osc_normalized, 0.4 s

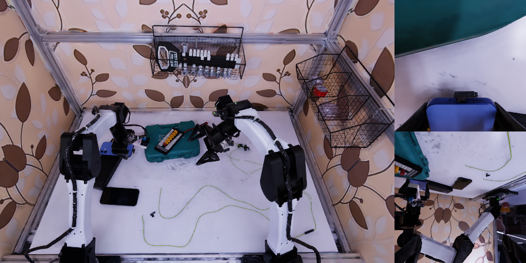R 336 -46 211, -20 75 -63, -95 -30 -6, 92. L 465 260 33, 1 -5 -100, -99 10 -2, 71. Camera -145 -45 895, 64 -1 -77, -1 -100 1

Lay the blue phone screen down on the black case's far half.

[-0.070, 0.267, -0.115, -0.002, -0.523, 0.514, -1.00, -0.003, 0.000, 0.000, 0.001, -0.004, -0.001, -0.16]
